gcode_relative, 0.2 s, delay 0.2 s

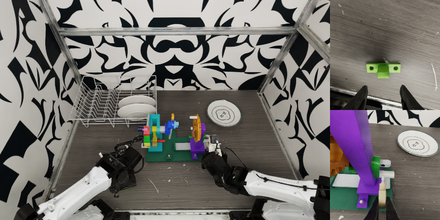R 264 -138 117, 87 2 -50, 5 -100 4, 9. L 133 231 67, 13 3 -99, 29 -96 1, 46. Camera -125 73 887, 63 -2 -78, -1 -100 1

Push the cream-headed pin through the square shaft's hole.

T1 G91 G1 X0.4 Y-0.3 Z-0.1 A-0.1 B0.2 C-0.1 S0.0
T2 G91 G1 X0.0 Y0.0 Z0.0 A0.0 B0.0 C0.0 S47.1
